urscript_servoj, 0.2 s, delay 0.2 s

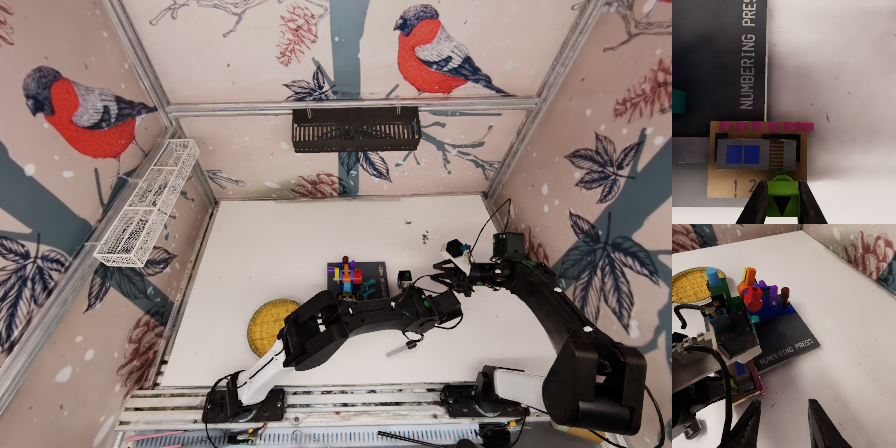R joints -9 72 48 -38 -55 -59, 282 -209 181, 37 77 -52, 90 -44 -1, 30. L joints -72 130 104 -54 -28 -69, 223 -123 62, 48 0 -87, 0 -100 1, 21. Camera -119 63 883, 64 0 -77, -2 -100 -1
servoj([-0.1493, 1.2586, 0.8295, -0.6716, -0.9538, -1.0248]) # right
rq_move(169) # right
servoj([-1.2578, 2.2678, 1.8172, -0.9388, -0.4825, -1.2112]) # left
rq_move(195) # left

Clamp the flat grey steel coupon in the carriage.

rq_move(170) # right
servoj([-1.2579, 2.2798, 1.7880, -0.9108, -0.4779, -1.2115]) # left
rq_move(208) # left
